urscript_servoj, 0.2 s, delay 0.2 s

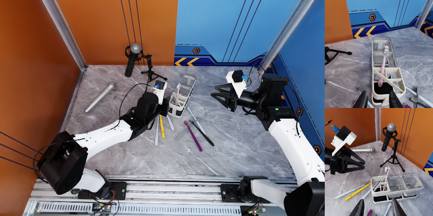R joints 2 69 57 -14 -54 -22, 328 -158 299, 50 82 -27, 86 -51 0, 34. L joints -39 85 48 15 -9 -10, 367 40 201, 81 -45 -36, -45 -89 9, 27. Camera -98 44 849, 53 1 -85, 2 -100 0
servoj([0.0387, 1.2099, 0.9912, -0.2504, -0.9427, -0.3850]) # right
rq_move(159) # right
servoj([-0.6825, 1.4775, 0.8424, 0.2578, -0.1604, -0.1663]) # left
rq_move(179) # left

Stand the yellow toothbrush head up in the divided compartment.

rq_move(160) # right
servoj([-0.5856, 1.6106, 1.1948, -0.6084, -0.0766, -0.4388]) # left
rq_move(84) # left
